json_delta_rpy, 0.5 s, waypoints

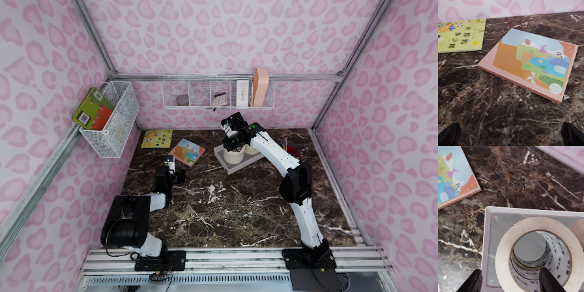R 486 5 159, 46 28 -85, 53 -85 0, 52. L 398 292 74, 89 -1 -46, -4 -100 -6, 92. Camera -106 63 879, 63 0 -78, -1 -100 -1

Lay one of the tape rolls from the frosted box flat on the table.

{"right": {"position": {"x": -5.4, "y": 1.7, "z": -5.1}, "rotation": {"roll": -0.6, "pitch": 1.7, "yaw": 1.0}}}
